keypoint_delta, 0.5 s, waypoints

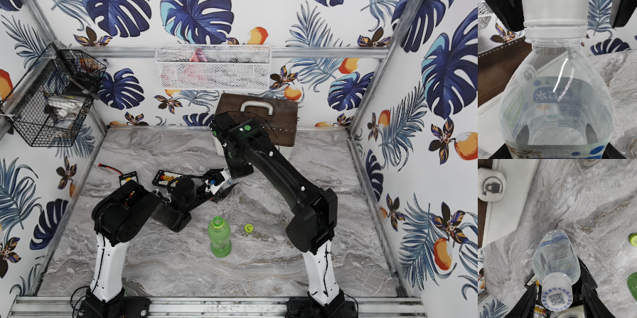R -2 677 502, -2 94 35, 30 34 -89, 47. L -28 770 530, 80 2 61, 56 36 -74, 60. Camera 885, 0 78 62, 100 0 0

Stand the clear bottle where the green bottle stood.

R502499499502505486491495516 L500500501477486528522514468
